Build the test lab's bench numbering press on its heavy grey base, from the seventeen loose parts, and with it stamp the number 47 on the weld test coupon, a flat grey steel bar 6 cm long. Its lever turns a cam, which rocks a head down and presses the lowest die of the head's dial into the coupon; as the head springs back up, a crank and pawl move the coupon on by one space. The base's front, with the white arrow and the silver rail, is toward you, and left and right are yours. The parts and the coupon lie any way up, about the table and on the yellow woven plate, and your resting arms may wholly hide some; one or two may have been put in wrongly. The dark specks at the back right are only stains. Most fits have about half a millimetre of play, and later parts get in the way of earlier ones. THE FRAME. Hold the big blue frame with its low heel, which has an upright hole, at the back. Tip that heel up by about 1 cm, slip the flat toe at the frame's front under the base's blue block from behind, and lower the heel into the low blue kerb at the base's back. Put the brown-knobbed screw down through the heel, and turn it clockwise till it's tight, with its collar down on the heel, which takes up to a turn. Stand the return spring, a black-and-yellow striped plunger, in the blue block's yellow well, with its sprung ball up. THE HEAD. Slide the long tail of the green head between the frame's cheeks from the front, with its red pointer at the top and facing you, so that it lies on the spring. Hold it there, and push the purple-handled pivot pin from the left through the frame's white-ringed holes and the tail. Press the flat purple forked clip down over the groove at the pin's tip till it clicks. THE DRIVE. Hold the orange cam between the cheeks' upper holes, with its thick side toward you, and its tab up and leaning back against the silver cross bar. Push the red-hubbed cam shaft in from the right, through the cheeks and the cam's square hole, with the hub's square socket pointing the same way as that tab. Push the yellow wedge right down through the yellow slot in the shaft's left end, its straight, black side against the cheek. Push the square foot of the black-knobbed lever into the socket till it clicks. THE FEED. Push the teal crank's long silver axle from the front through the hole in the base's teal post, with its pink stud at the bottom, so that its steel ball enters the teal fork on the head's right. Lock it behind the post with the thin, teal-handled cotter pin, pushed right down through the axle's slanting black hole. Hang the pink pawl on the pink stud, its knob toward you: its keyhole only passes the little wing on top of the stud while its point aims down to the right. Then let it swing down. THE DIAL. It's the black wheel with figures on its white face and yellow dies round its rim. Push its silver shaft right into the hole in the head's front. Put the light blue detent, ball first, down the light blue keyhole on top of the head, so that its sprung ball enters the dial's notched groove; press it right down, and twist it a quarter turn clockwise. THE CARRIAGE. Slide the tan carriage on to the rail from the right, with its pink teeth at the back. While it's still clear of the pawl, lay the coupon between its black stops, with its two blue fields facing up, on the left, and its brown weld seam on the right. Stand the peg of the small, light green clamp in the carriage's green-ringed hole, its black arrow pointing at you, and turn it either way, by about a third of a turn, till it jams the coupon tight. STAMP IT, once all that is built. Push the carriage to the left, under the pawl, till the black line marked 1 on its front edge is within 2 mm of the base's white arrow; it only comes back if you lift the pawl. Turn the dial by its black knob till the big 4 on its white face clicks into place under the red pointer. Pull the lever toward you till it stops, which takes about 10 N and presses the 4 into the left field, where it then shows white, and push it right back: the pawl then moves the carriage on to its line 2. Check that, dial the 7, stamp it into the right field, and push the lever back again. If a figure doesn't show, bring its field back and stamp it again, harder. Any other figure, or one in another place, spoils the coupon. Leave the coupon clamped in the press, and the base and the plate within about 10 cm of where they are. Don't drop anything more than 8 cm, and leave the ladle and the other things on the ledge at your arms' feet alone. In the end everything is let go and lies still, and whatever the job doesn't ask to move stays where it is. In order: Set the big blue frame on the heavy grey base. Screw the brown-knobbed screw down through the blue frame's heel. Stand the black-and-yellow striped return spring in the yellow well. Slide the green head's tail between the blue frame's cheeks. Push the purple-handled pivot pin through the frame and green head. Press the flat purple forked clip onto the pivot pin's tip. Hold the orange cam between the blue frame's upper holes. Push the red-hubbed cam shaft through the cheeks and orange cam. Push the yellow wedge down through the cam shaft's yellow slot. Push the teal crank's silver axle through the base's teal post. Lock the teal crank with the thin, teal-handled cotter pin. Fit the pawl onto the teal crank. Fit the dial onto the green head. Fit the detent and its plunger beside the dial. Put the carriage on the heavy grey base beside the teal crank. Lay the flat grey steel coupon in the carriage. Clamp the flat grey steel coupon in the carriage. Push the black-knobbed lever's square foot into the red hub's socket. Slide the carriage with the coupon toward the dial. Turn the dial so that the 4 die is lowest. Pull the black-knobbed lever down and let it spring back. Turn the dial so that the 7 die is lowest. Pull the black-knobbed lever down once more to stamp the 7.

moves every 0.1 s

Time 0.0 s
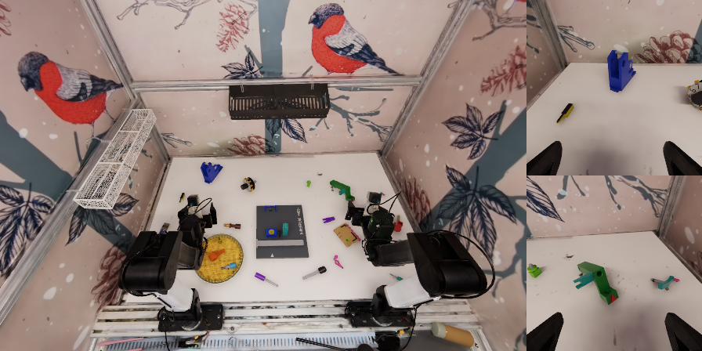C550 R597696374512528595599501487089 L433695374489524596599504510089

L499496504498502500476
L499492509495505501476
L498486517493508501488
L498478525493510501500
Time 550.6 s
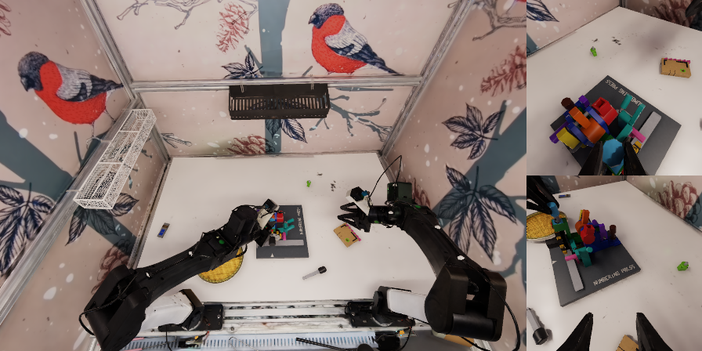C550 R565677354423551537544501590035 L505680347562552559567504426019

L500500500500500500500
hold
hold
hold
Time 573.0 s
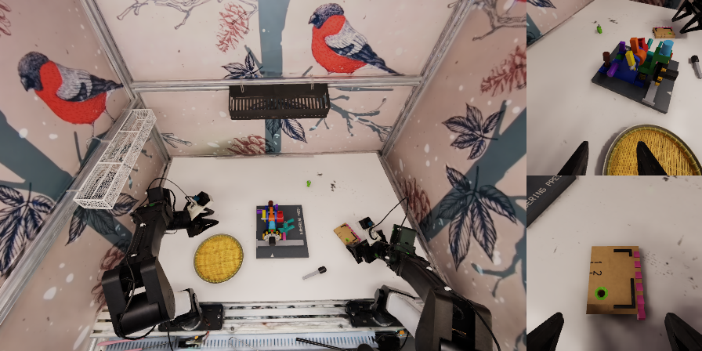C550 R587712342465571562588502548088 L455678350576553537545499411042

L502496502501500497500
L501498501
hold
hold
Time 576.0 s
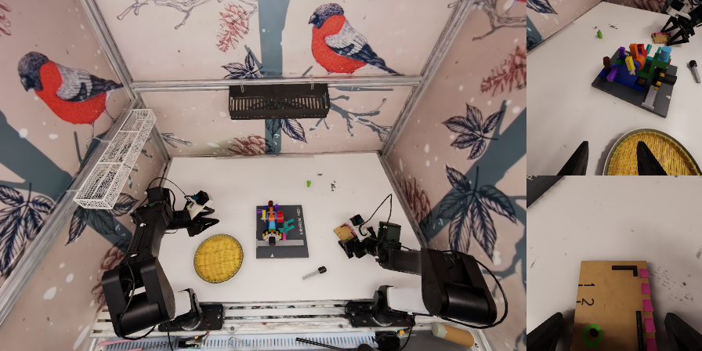C550 R584720350466570563588500548088 L456677350577551538545498411042

R501502499
R501502499499500499460
R501502498499500499460
R501502498499500499460
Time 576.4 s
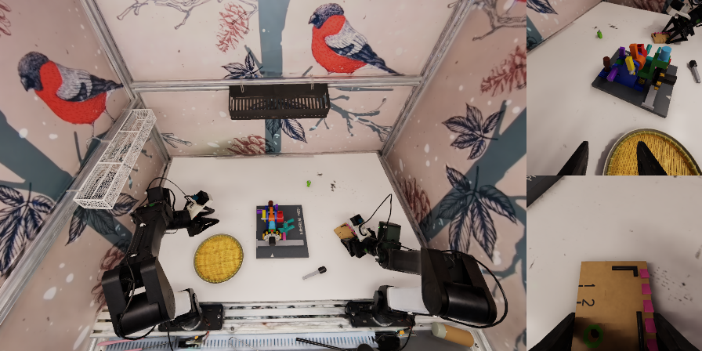C550 R584720350466569563588500547064 L456677350577551538545498411042

R500502498499500499460
R500502498499500499460
R500502498499500499460
R500493498
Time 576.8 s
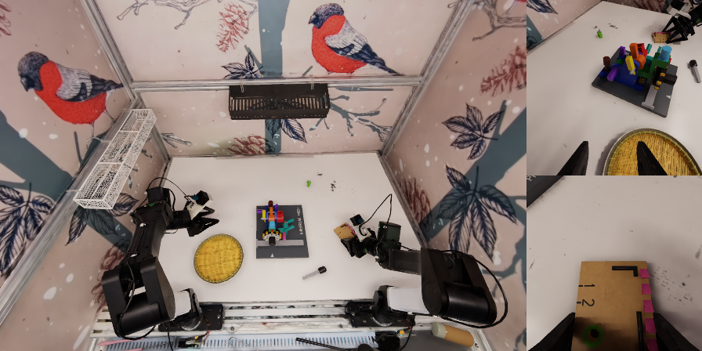C550 R584720350466569563588500547064 L456677350577551538545498411042

R500485498
R500477497
R500471500
R498474504503498501490
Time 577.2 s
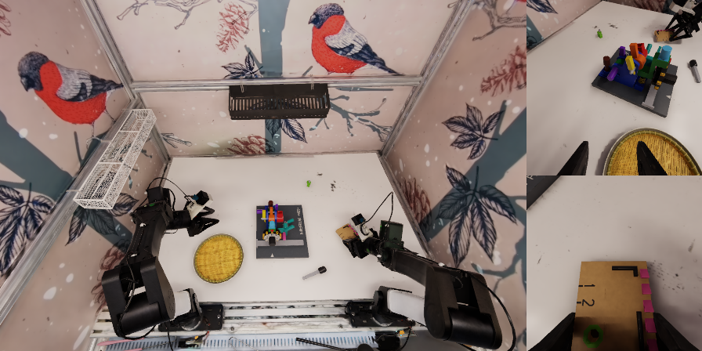C550 R585716348469573561589500546064 L456677350577551538545498411042

R498481506503498502490
R497488505503497502490
R497487508505497501490
R498484511507497501490
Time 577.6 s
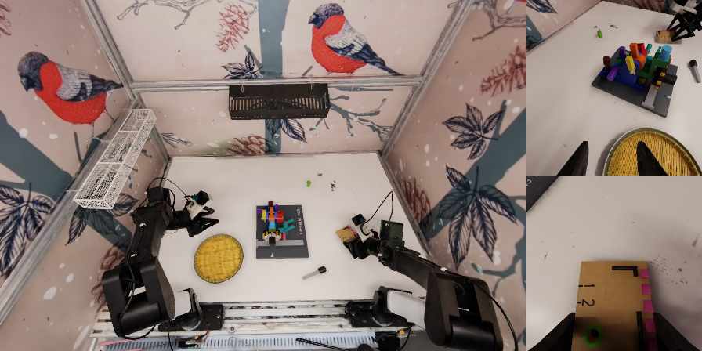C550 R584716346468575558589503546064 L456677350577551538545498411042

R498483513508497501490
R498484512507497501490
R497487509506498502490
R497491506504498502490
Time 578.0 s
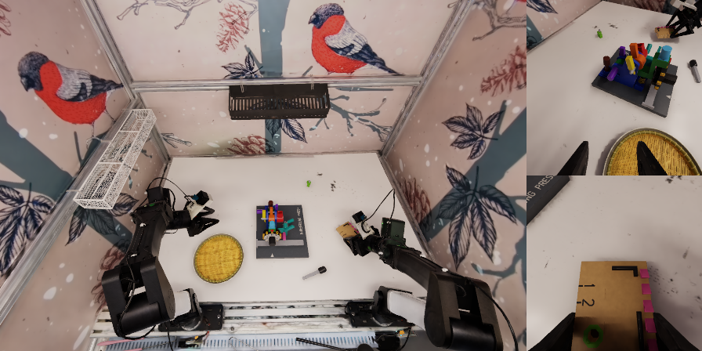C550 R584713348467572561588501547064 L456677350577551538545498411042

R498495503503499501490
R499497503
R500498502
hold
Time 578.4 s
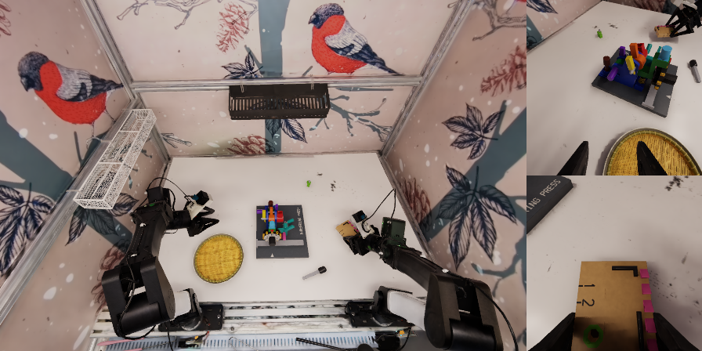C550 R584712349466571562588500548064 L456677350577551538545498411042

hold
hold
hold
hold
R495500498499492500490
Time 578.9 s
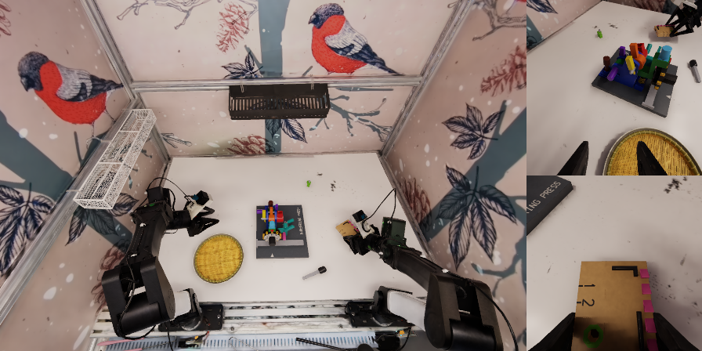C550 R584712349466570562588500548064 L456677350577551538545498411042

R490500496499484500490
R484498495499478500490
R478500491498474501490
R472501486496472501490
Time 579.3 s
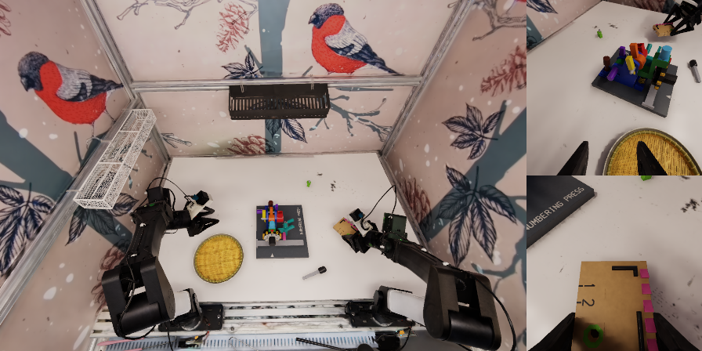C550 R581710351456569557577497563064 L456677350577551538545498411042

R469501483495472501490
R466500481495471501490
R465501479495471502490
R465502478494472502490
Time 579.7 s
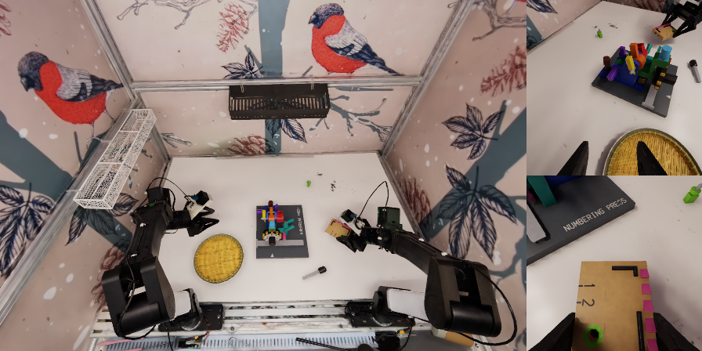C550 R573708350444569546560495580064 L456677350577551538545498411042

R465503477493472502490
R466503477493472502490
R467504477493472502490
R469507477493472502490
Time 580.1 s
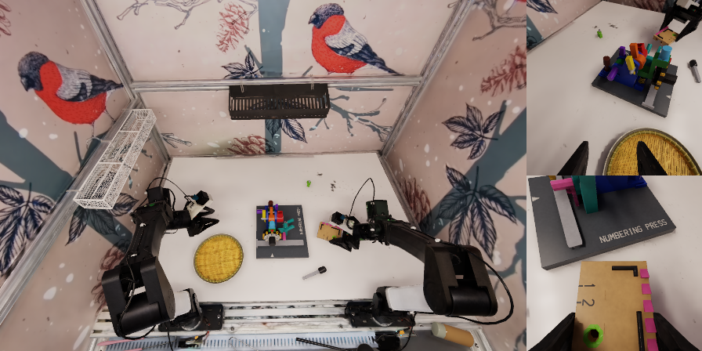C550 R563707348434570529536494593064 L456677350577551538545498411042

R471509476492473502490
R481508478492481501490
R484510479492483501490
R486511479492484501490
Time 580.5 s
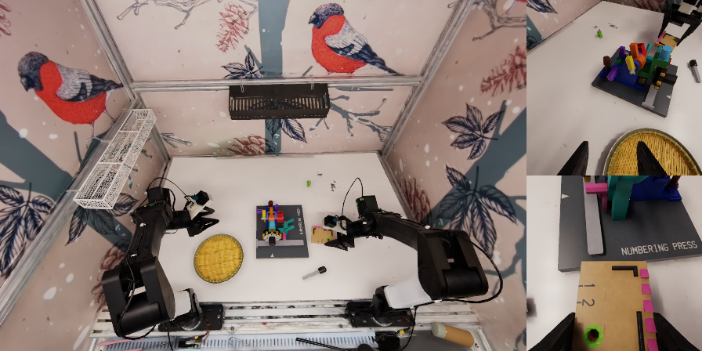C550 R556708346430570513513494599064 L456677350577551538545498411042

R487513481491485502490
R490513481491489502490
R492512482492493502490
R492511482492496502490
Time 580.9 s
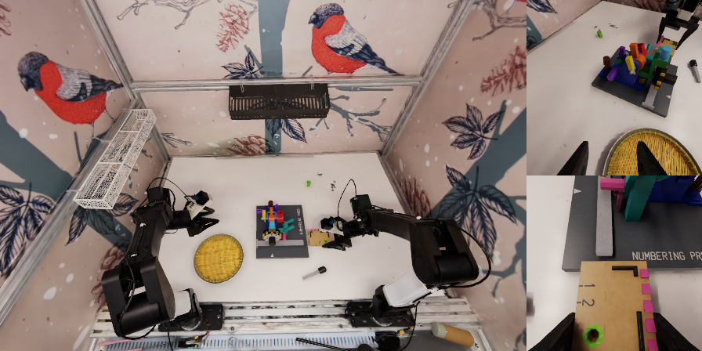C550 R553711346429570507503494600064 L456677350577551538545498411042

R493512484492497502490
R493514483491498502490
R494516482490499501490
R495513480490499501490
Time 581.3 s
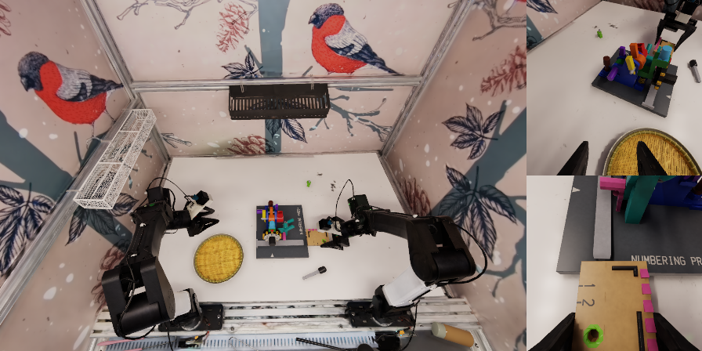C550 R552712346429570507501492600064 L456677350577551538545498411042

R497512480489500501490
R498511480488500501490
R499511479488500501490
R499510479488500501490
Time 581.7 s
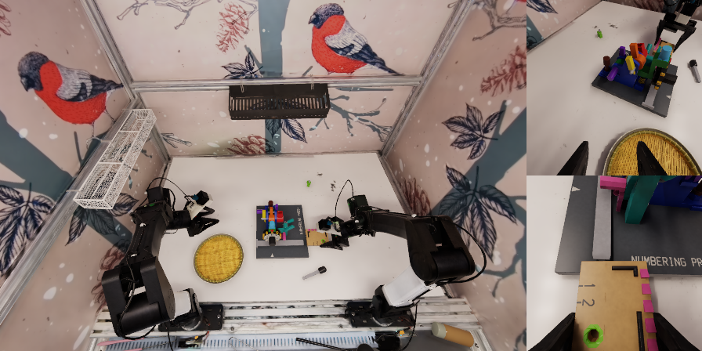C550 R552713346429570507501491600064 L456677350577551538545498411042

R499510479488500501490
R499508481489500501490
R499505485492500501490
R499502491495500500490
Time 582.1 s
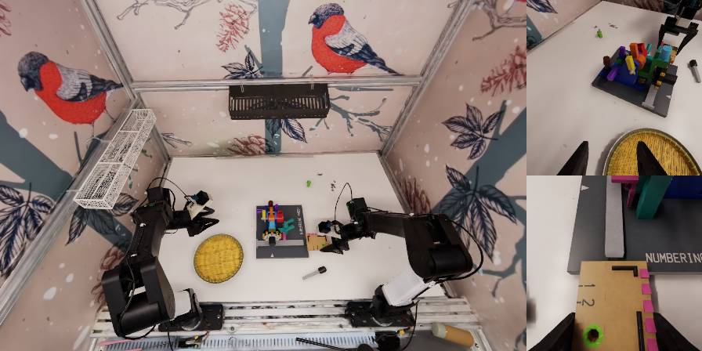C550 R552715343428570502501499600064 L456677350577551538545498411042

R499500495
hold
hold
hold
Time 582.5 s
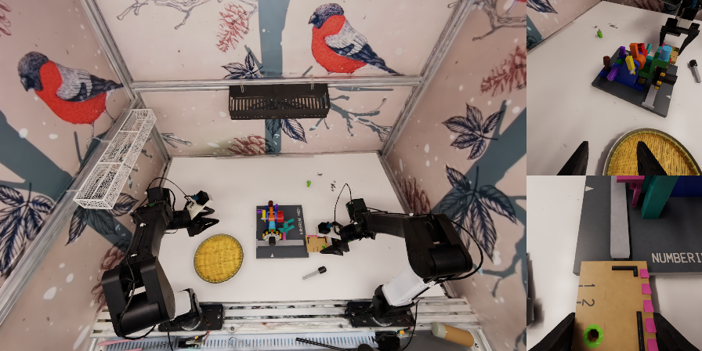C550 R551715341428570500501501600064 L456677350577551538545498411042

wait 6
R498501502
R497503502
R496504502
R496505503
R497505503
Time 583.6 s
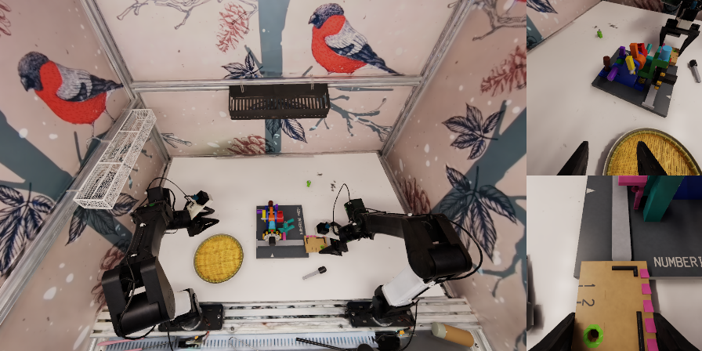C550 R550715341428570500500501600064 L456677350577551538545498411042

R499505503
R500505502
R500505501
R501505501
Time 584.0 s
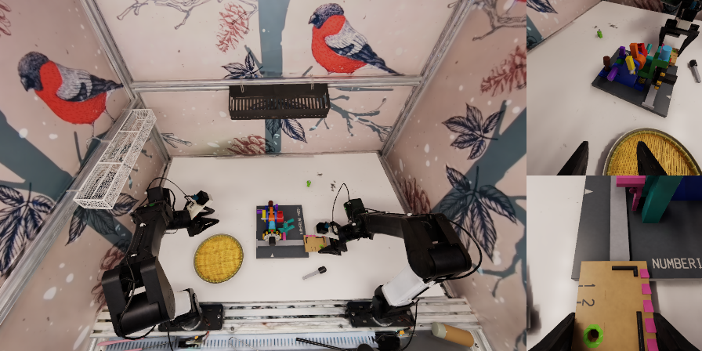C550 R550715342428569500501501600064 L456677350577551538545498411042

R501505501
R501504501
R501502501
hold
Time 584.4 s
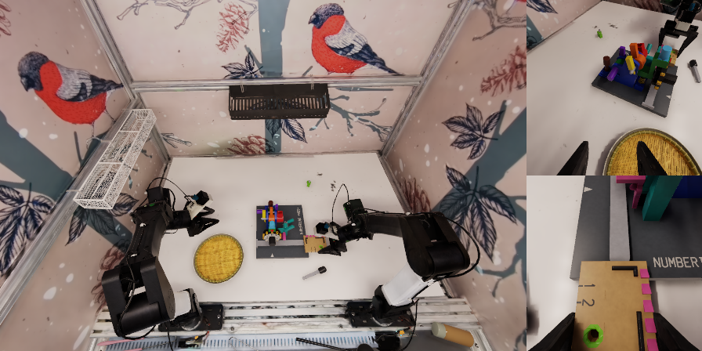C550 R549716342428569500501501600064 L456677350577551538545498411042

hold
R499501500501500500509
R496501500
R493501500
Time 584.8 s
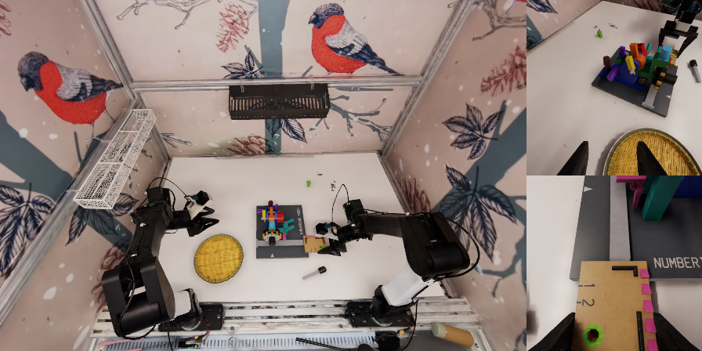C550 R549716342428569500501501600064 L456677350577551538545498411042

R491500501
R491500501
R492500502
R492500501
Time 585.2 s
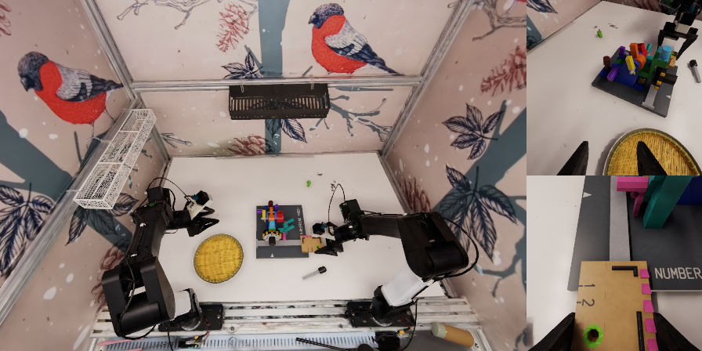C550 R546716342428569500500500600064 L456677350577551538545498411042

R492500500
R492500500
R492500501
R492500501
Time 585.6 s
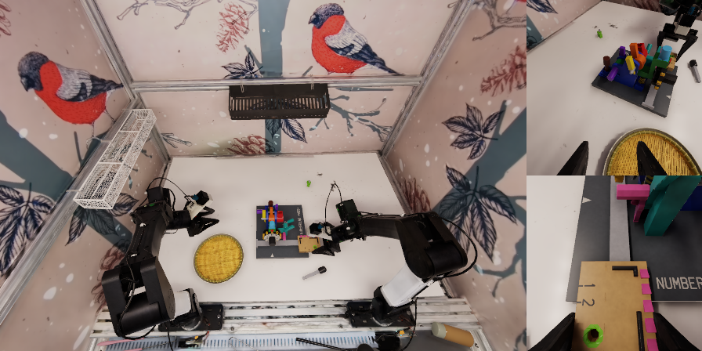C550 R543716342428569500501500600064 L456677350577551538545498411042

R491500501
R494501501
R497501501
hold
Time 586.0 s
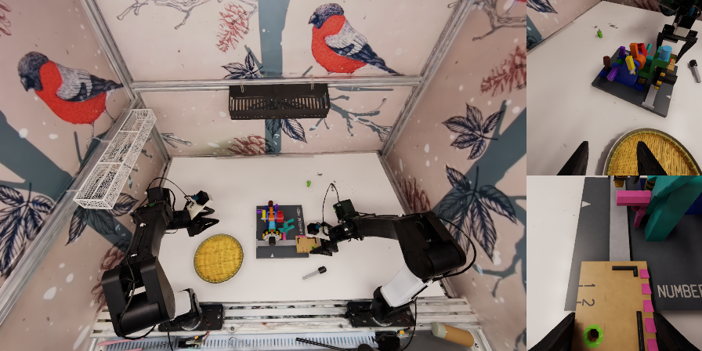C550 R542716342428569500501501600064 L456677350577551538545498411042

hold
hold
R500500501500500500514 L497502501499492500540
R500500501500500500512 L493504501498484500540
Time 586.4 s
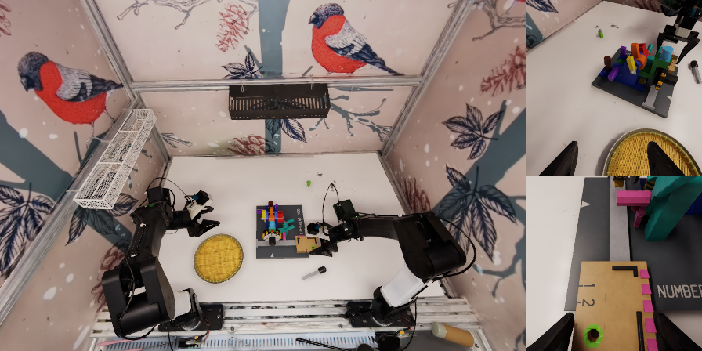C550 R542716342428569500501501600073 L455678350576551539547497412071

R503493501501500500506 L489507502497477500528
R506486501 L485505506498473501508
R509479501 L480505511499471501500
R510473502 L477507513498469501500
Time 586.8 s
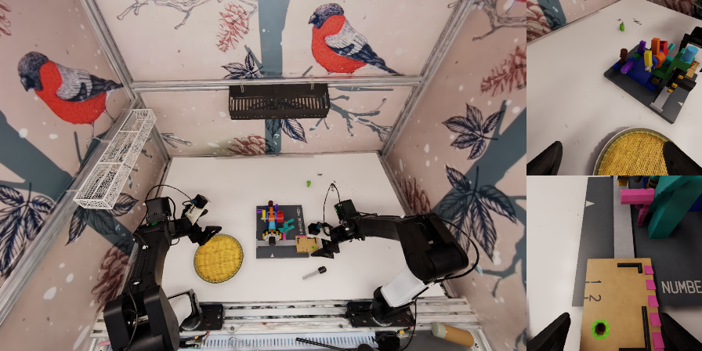C550 R543715340428570499501503600076 L453681348565554553567493426088

R514464512503504503500 L476506513499471501500
R517459518503509505500 L476505514500472501500
R516460518503510506500 L478503513501476501500
R516457516503511508500 L478503513501477501500
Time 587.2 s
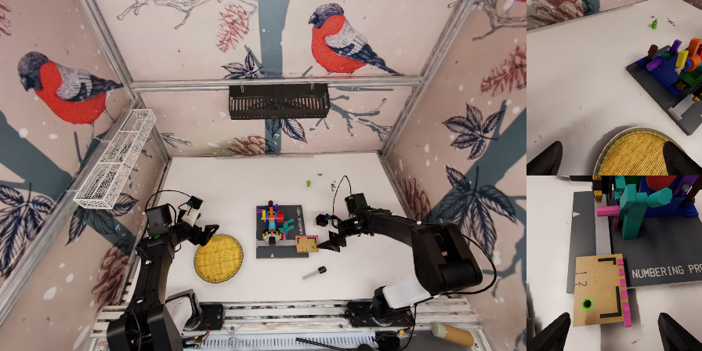C550 R549706345427568508511500599076 L447685350551557565583490445088

R516456515502512509500 L478503512502477502500
R516456515501512509500 L479502511502479502500
R517454515502512510500 L478503511503478502500
R519452513502512510500 L477502512503478502500
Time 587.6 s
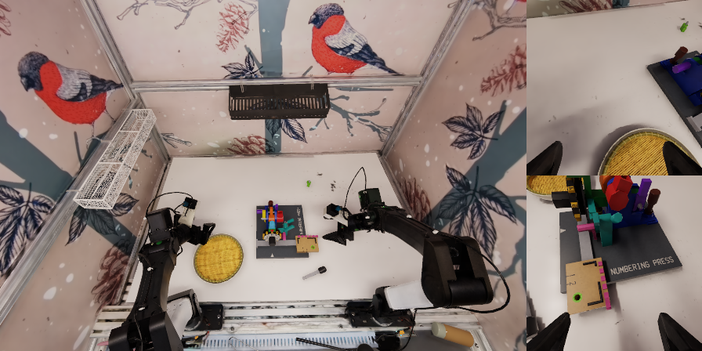C550 R555696350425563520525500597076 L442688351537560571592488462088

R518454510502512510500 L478502511503479502500
R519451507503512510500 L477501511503479503500
R519450505503512510500 L476500512504478503500
R519451504503512510500 L476500511504479503500
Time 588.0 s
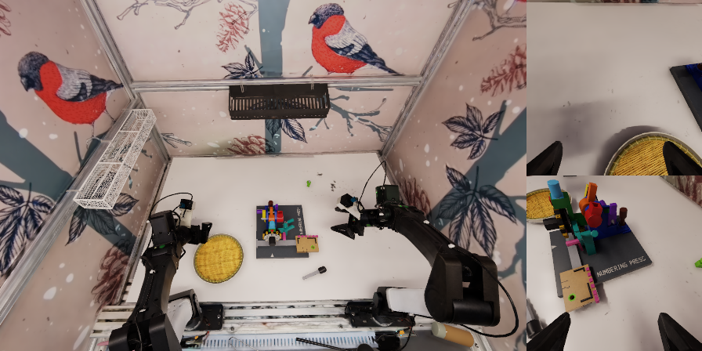C550 R562685353424557532539500592076 L437692351523563574597487480088

R511463503503507508500 L472501512504476503500
R504475500502503506500 L469502512504473503500
R499484499501500504500 L467505512504471503500
R500485500502500503500 L465508512503469503500
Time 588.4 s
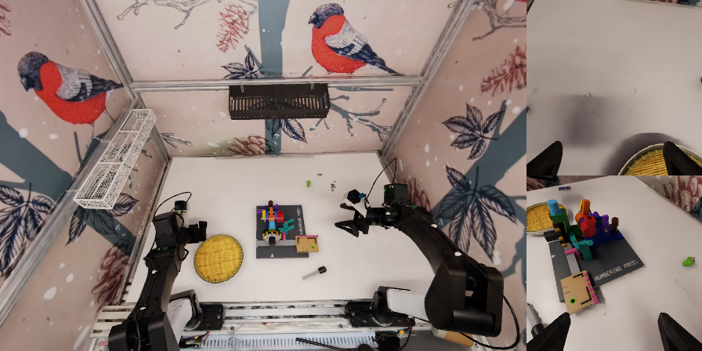C550 R564681353424554535543502590076 L430696352505566575599488503088

R500485501503500502500 L463508512503468503500
R500485502503500502500 L462505513504467503500
R500487502503500501500 L462503513505467503500
R500490501 L462503512505467504500
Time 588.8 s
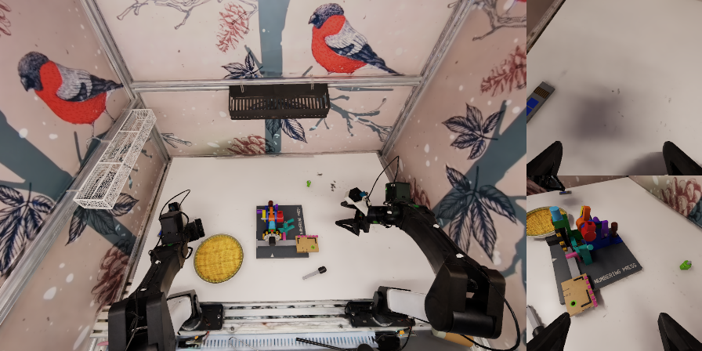C550 R564678354423553536543501590076 L423703353485570570595490530088

R500495500 L463502511505467504500
L463501511505467504500
L464497512506466504500
L465493515507466505500
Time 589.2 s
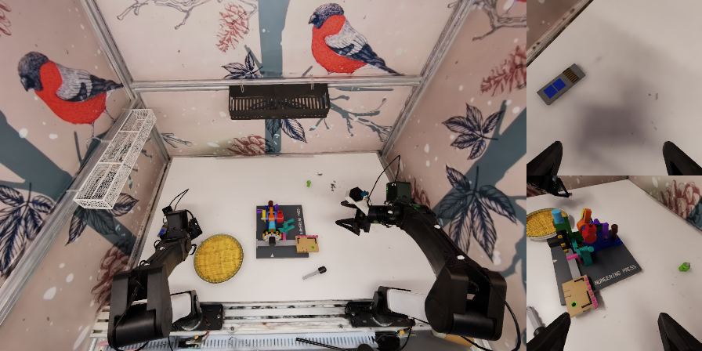C550 R564677353423552536543501590076 L415710353466574558583495556088

L466490516508466506500
L467491513507466506500
L469493510506467506500
L472494506505469505500
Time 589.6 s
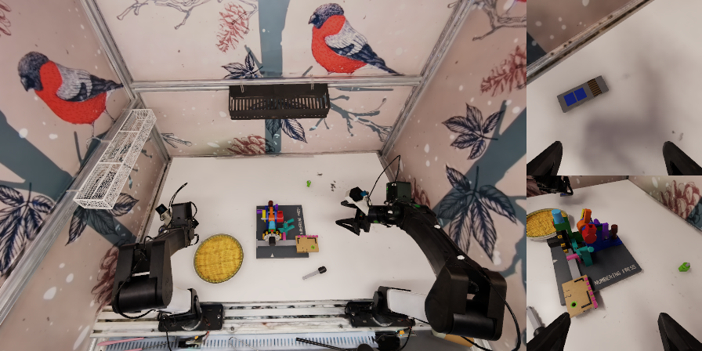C550 R564677354423552536543501590076 L408712356449573545564496577088

L478495502504475505500
L481496499502477505500
L483496498501478505500
L484496499500479505500
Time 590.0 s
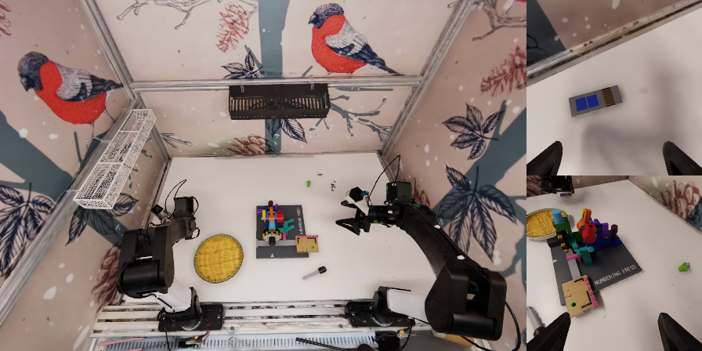C550 R564677354423552536543501590076 L404713357441574534547496588088

L486495498501483505500
L487496496500482505500
L487498495499479506500
L487497497498479506500
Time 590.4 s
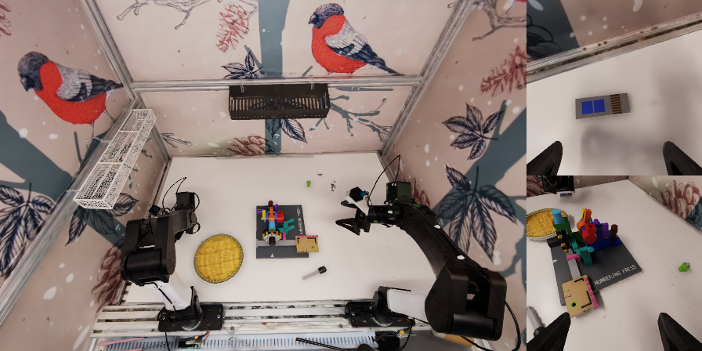C550 R564677354423552536543501590076 L402714358437574524532497595088

L490496495499485506500
L492494492499490506500
L493494492499494506500
L494493495499496506500
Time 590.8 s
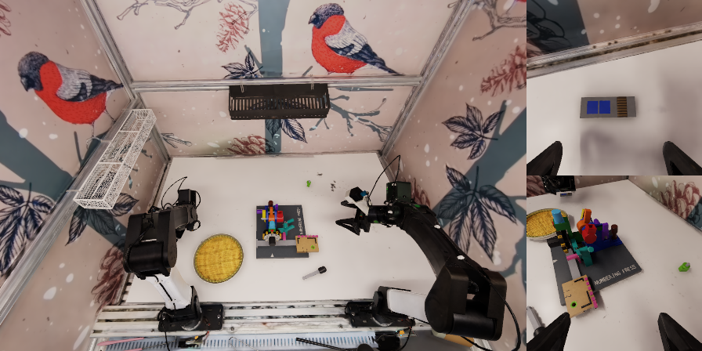C550 R564677354423552536543501590076 L401715357436575518524498597088

L494493497500497506500
L493492498500497507500
L494493499500497506500
L496494500500498504500
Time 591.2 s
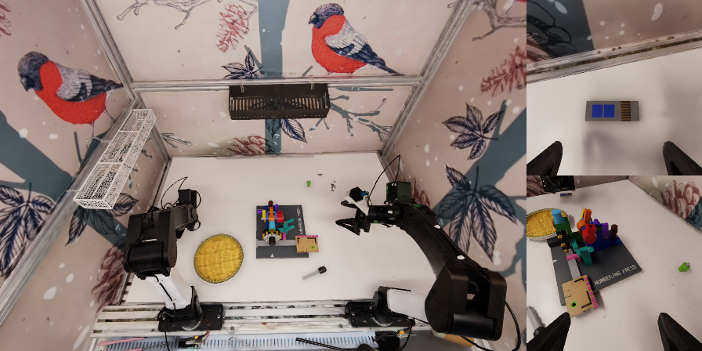C550 R564677354423552536543501590076 L400713356432572516522499597088

L498497500
hold
hold
hold
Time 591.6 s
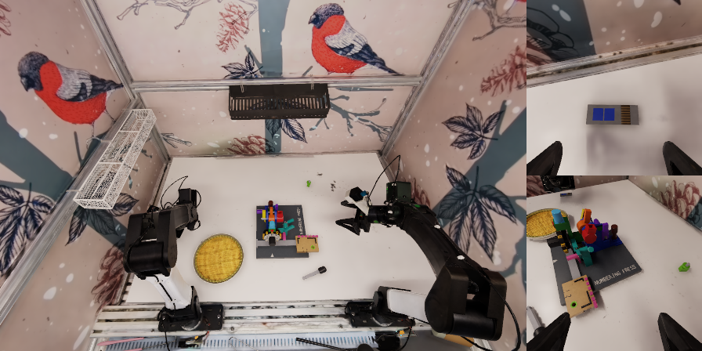C550 R564677354423552536543501590076 L399712356431571515521500598088

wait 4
L496505501
L492508501
L489511503500501500500
L486512504
L490509503
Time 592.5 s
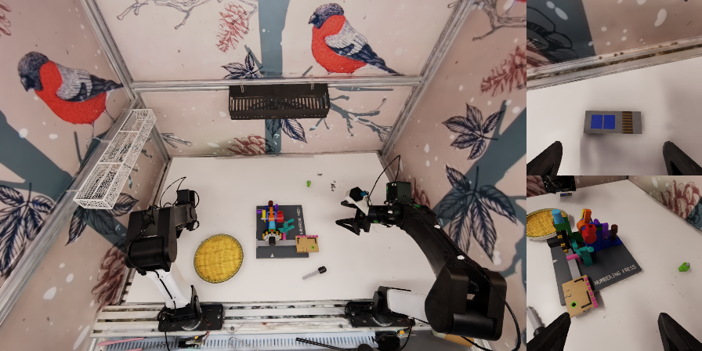C550 R564677354423552536543501590076 L396715357430570514521501598088

L492509502
L494509502
L495509502
L495510501
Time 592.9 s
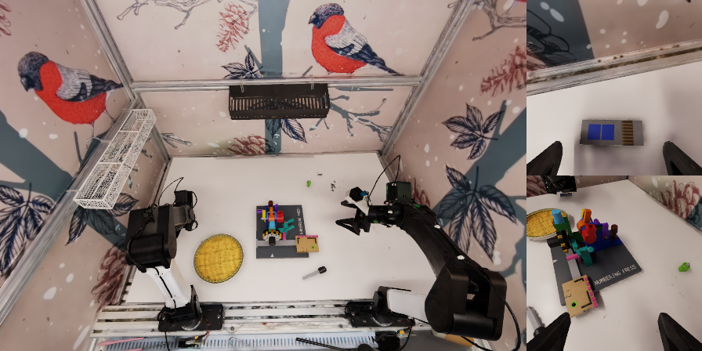C550 R564677354423552536543501590076 L394717358430570515521501598088

L495510501
L495509501
L495510501
L495511501500502498500
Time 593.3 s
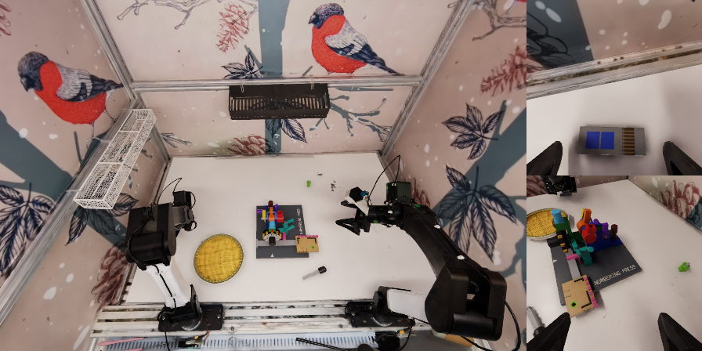C550 R564677354423552537543501590076 L393718358429569514521501598088

L496510501500502498500
L498508501500502498500
L499506501501502497500
L500505500501502497500
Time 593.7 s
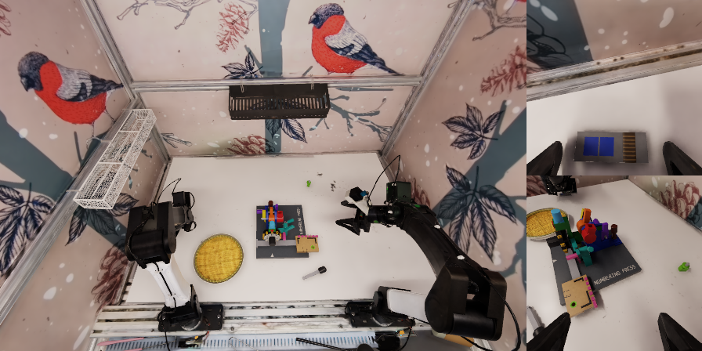C550 R564677354423552537543501590076 L392719358429569514521501598088

L500505500501502497500
L501505499501502498500
L501505499501502498500
L500503500
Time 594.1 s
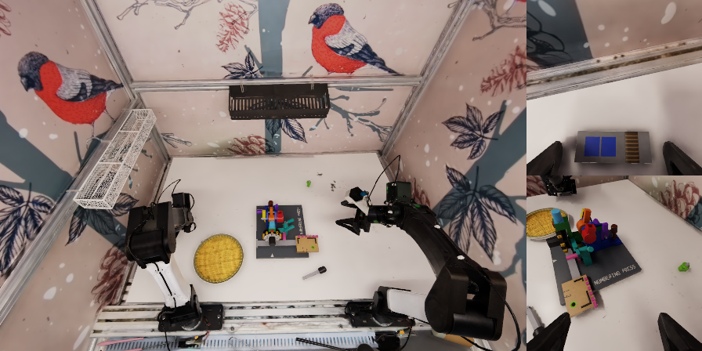C550 R564677354423552537543501590076 L392720358430570515522501598088

hold
hold
hold
hold
